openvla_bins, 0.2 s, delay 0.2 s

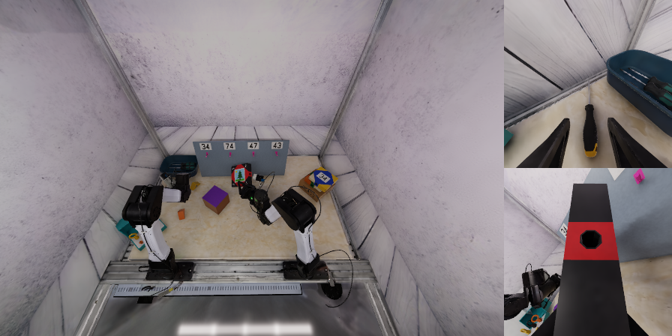R -57 86 917, -59 -59 55, 58 16 80, 30. L -495 111 988, -77 -10 63, 54 -63 56, 50. Camera 893, 0 -66 -75

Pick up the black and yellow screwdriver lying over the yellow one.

128 128 128 128 128 128 0 128 130 129 126 129 128 148
